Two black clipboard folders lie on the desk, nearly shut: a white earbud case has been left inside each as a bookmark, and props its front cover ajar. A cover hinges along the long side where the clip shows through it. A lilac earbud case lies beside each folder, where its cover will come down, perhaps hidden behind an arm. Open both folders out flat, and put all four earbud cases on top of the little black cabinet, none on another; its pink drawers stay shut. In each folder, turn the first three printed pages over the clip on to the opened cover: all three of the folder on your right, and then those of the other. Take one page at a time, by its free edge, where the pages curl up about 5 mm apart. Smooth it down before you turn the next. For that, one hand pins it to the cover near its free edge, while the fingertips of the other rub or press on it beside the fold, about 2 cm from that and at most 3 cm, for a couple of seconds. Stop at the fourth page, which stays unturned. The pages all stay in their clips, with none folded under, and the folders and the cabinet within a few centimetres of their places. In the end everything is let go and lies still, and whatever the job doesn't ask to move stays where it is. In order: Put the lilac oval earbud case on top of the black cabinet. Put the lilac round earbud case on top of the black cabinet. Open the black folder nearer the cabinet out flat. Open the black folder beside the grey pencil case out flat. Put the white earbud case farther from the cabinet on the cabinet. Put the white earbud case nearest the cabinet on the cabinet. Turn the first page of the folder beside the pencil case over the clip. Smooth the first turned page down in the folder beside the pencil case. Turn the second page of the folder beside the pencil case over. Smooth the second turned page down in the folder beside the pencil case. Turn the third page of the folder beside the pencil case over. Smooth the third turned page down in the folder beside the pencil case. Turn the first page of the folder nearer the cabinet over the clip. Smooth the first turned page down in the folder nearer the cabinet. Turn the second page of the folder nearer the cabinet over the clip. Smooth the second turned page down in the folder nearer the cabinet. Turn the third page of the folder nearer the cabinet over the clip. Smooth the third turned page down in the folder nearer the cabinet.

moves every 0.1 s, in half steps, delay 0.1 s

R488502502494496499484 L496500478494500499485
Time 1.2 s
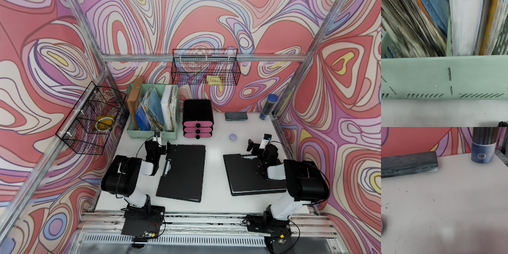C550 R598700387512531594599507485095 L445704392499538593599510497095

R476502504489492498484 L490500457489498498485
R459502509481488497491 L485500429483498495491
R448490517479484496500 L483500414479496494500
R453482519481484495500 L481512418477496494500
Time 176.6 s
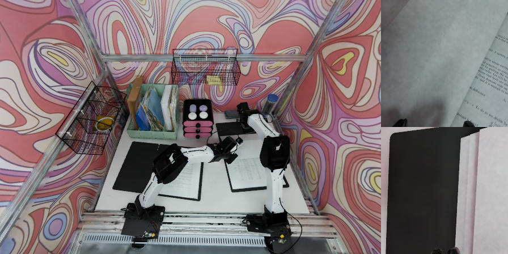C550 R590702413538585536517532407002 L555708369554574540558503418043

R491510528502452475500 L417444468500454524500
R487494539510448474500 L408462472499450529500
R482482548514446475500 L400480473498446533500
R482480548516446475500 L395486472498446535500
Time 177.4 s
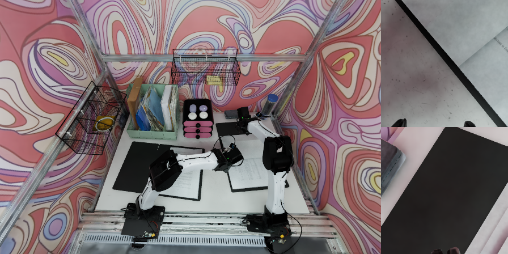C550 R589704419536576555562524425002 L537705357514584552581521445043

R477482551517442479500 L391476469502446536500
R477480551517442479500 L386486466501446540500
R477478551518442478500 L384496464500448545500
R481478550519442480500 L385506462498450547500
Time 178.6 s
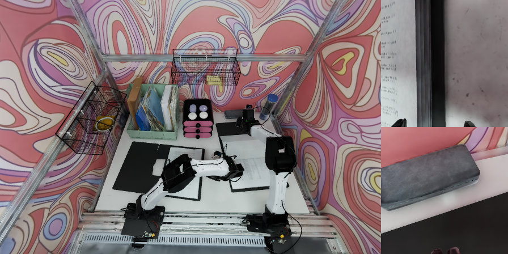C550 R583701432512561578598507480002 L514713346460580545585551487043

R483504521507474495500 L466496502505498519500
R482504526509472494500 L464502502503500518500
R482506526509472494500 L466506502503500518500
R484508525509474494500 L466506502503500518500
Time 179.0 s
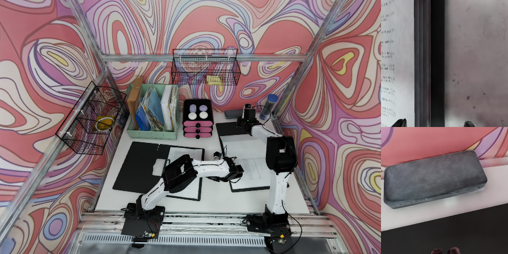C550 R582700433506560580599504489002 L512715345458579546584552487043

R485510527509474494500 L472500503503500516500
R483514529509470492500 L472494503503500516500
R483516528508476497500 L472492503503500516500
R484518525506482499500 L470490501503500516500
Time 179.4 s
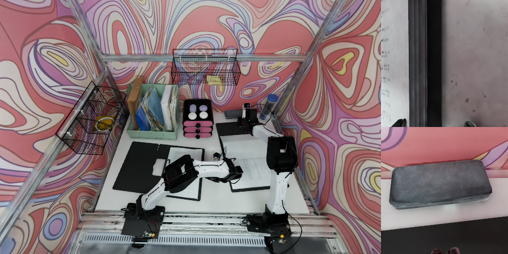C550 R582699434502558581600500497002 L513716346459579546585552487043

R485518521504488501500 L470490501503500516500
R487518519505490503500 L470490501503500516500
R489520518505492503500 L472488501503500516500
R489520518503492504500 L476490500500498514500
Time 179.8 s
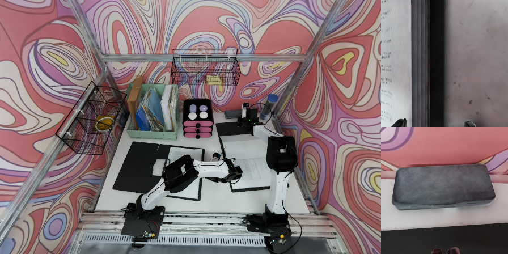C550 R581699435500557582600499501002 L511716346457577547583554488043

R492518514503494504500 L482492499500498510500
R496508509 L487496498499498506500
R497498505 L496496499
R498496502
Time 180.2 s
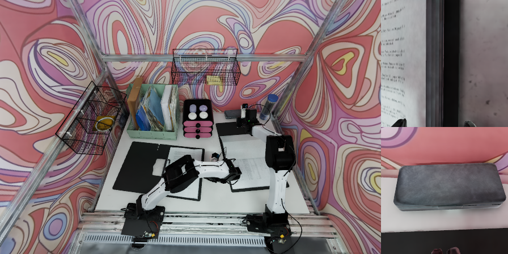C550 R580702437497557582600500504002 L509715346453575547581558488043

hold
L504498501
R500504498 L504498501
R502504498 L504498501
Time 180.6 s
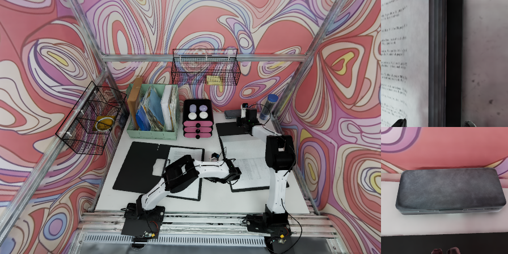C550 R580701437496556583600500504002 L509715346452574547580559488043

R502504498 L504498499
R502504498 L504498499
R502504498 L504500499
R502504498 L504500501
R500504498 L504498501
R500504498
R500504498
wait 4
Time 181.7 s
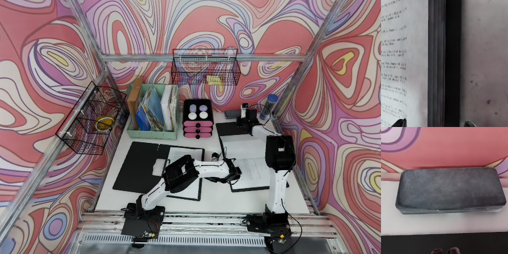C550 R580701437496556583600500504002 L509715346453575547581558489043

hold
hold
R504506522 L498508500
R510510543498502498500 L498514500
R514514569496502499500 L496518499
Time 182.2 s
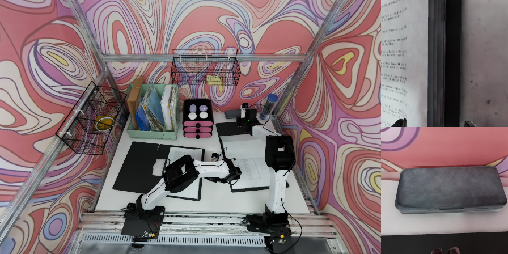C550 R580702440496556583600500504002 L509715346453575547581558489043

R520516578496504499500 L494522499
R519514560494504499500 L492522499
R517524552492504499500 L492524499
R514528546492502499500 L492524499
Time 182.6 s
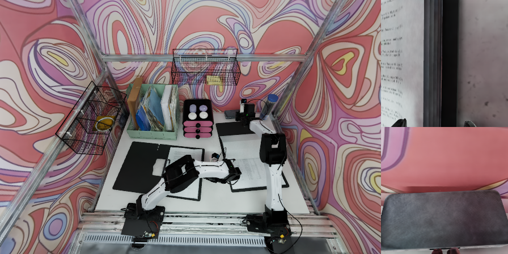C550 R582704452498557582600500503002 L509716346454575547581557489043

R514526542494502499500 L492524499
R510538525492502499500 L492522499
R508540513492502499500 L492518499
R506538509 L492516499
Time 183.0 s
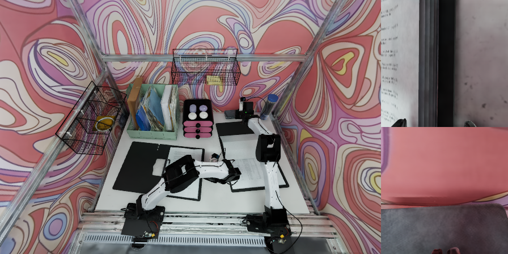C550 R583709458498559581600500502002 L509717346454575547582557489043

R505524507 L490516500
R505518503 L490516500
R505510503 L490516500
R505510505 L490516500
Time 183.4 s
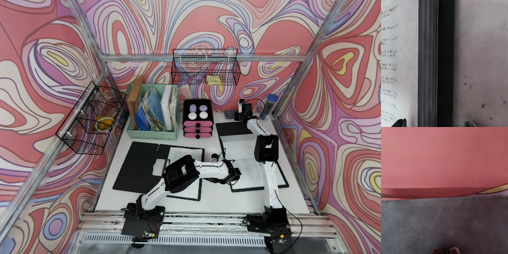C550 R583713458498560580600500502002 L509717346454575548582557489043

R505516505 L490516500
R505522505 L490516500
R507526503 L492516499
R506526501 L492516499
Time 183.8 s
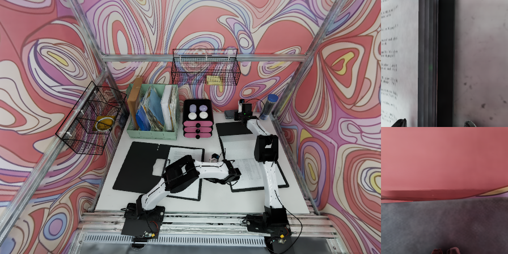C550 R583713459498559581600500502002 L509717346454575548581557489043

R506526499 L492516499
R506528497 L492516499
R506528497 L490516500
R505528495 L492516499
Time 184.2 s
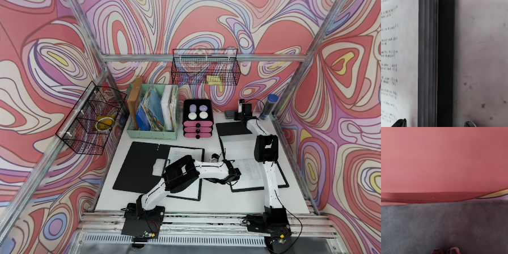C550 R583713460498558581600500502002 L509717346454575548581557489043

R505526495 L492516499
R505526493 L490516500
R504526491494500501500 L490516500
R504526491494500501500 L492516499
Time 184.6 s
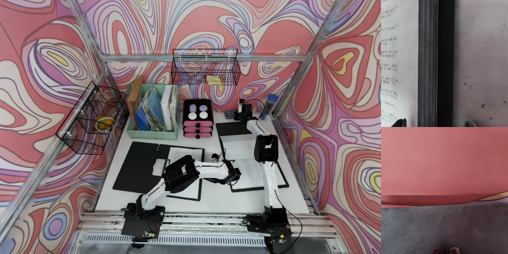C550 R583713460498556583600500502002 L509717346454575548581557489043

R504526491492500499500 L490516500
R504526489490500500500 L492516499
R504526487490500500500 L490516500
R504526489490500500500 L496500499
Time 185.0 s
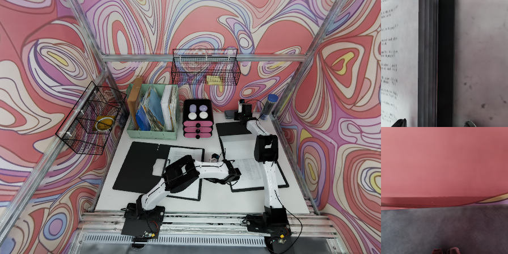C550 R583713461498555583600500502002 L509717346454575548581557489043

R504526489490502500500 L502484498
R504524489490502500500 L492478499
R502522489492502499500 L482472501
R504522491492502499500 L476476500
R503522491492500499500 L472474501
R502522489492500499500 L474468503
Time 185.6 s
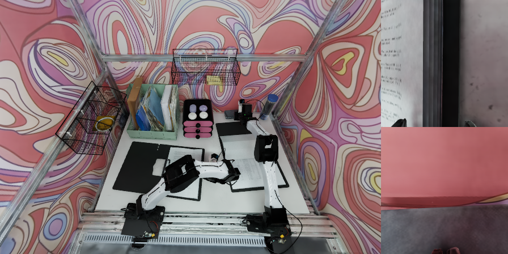C550 R583713461498555583600500502002 L507717346452574547580559488043

R503522491492502499500 L484470503
R503522491492502499500 L488472502
R503522491492502499500 L490474502
R504522491492500499500 L492476501
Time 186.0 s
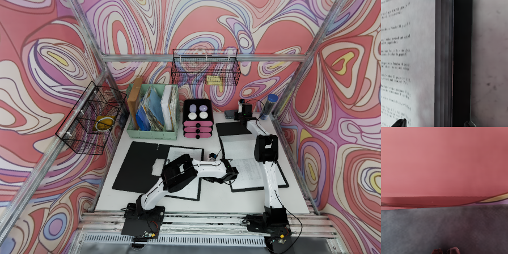C550 R583713461498555583600500502002 L505716346451574547579560488043

R503520491492500499500 L496474503
R503522491492500499500 L501474504501502494500
R503522491492502499500 L501476504501502494500
R503522491492502499500 L501476504501500494500
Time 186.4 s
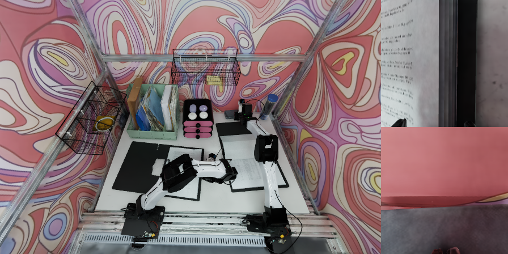C550 R583713460498556583600500502002 L504716346451574546579560488043

R503522491492502499500 L501476504501500494500
R503520491492500499500 L501478504
R503520491492500499500 L500486502
R503522491494500499500 L500496498
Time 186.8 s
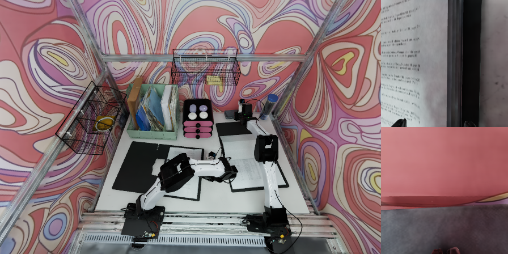C550 R583713460498556583600500502002 L504713346453575547581558488043

R503522491494502499500
R503520491494502499500
R503522491494502499500
R503522491494500499500
R503522491494500499500
R503522491494502499500
R503522491494502499500
R503522491494502499500
R503522491494500499500
R501520486494500499500
R502520479494502499500
R502520479492502499500
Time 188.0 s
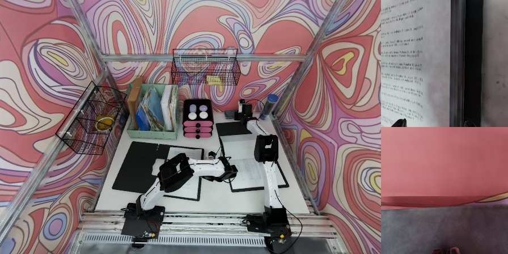C550 R583713460498555584600500502002 L504713346453575547581558488043

R503520473490502500500
R502520467488500500500
R502520467488500500500
R502520467488500500500
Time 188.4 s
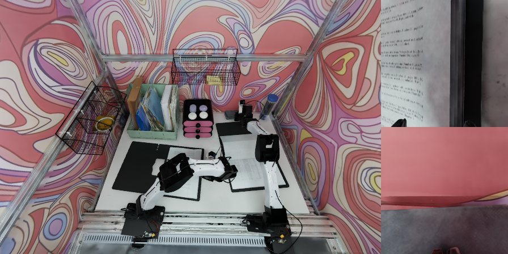C550 R584713459498554584600500502002 L504713346453575547581558488043

R500518465488500500500
R498518466488500500500
R497518472486500500500
R498518478488500500500
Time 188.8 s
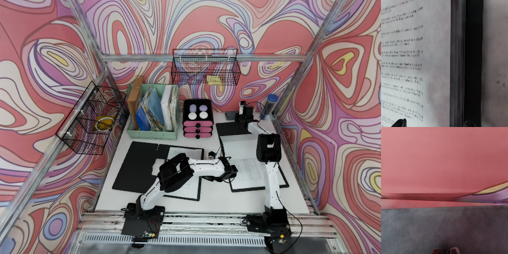C550 R584713457498554584600500502002 L504713346453575547581558488043

R496518480488500500500
R496518480487500498500
R496518480487500498500
R496518480488500500500
R496518480488500500500
R496518480488500500500
R496518480488500500500
R498506478488500500500
R498492476487500498500
R497460474487500498500
R497426472488500500500
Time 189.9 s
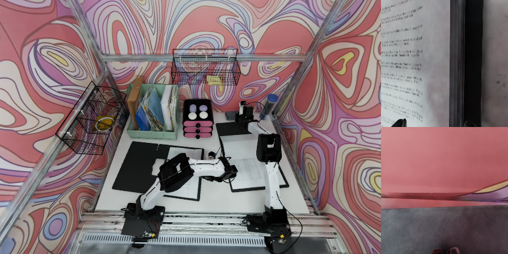C550 R584713456498556583600500502002 L504713346453575547581558488043

R486404446490498500500
R474380425496494499500
R464380415502492500500
R458380424512490500500
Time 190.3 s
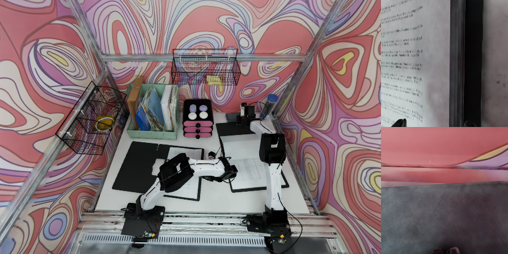C550 R585714444499569573600501501002 L504713346453575547581558488043

R452370448526488499500
R453356488538488499500
R460342527547490500500
R471338554551492501500
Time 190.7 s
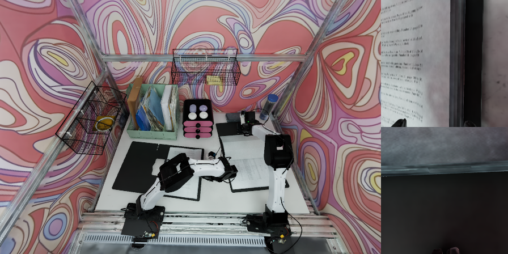C550 R582718427497578562600500504002 L504713346453575547581558488043

R478344557551494501500
R477346555549494501500
R477346555549494501500
R479354551547494502500
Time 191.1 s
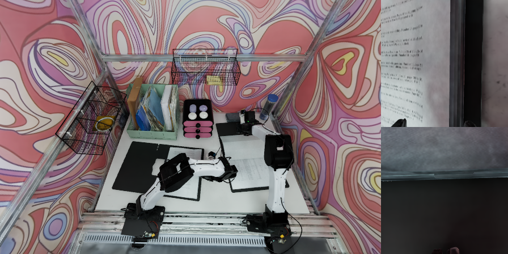C550 R581715428497576565600500505002 L504713346453575547581558488043

R473374517539492503500
R470406479529492503500
R470448444514492501500
R467480429506492501500
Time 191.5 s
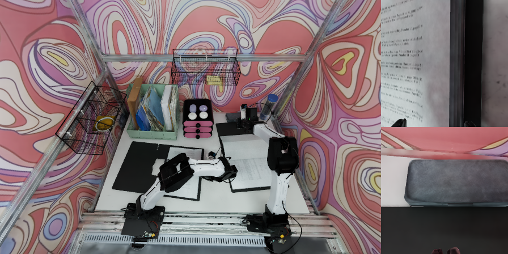C550 R577698426494566575600499508002 L504713346453575547581558488043

R467490429502490502500
R469490428502490502500
R471482430504492501500
R469480430506492501500
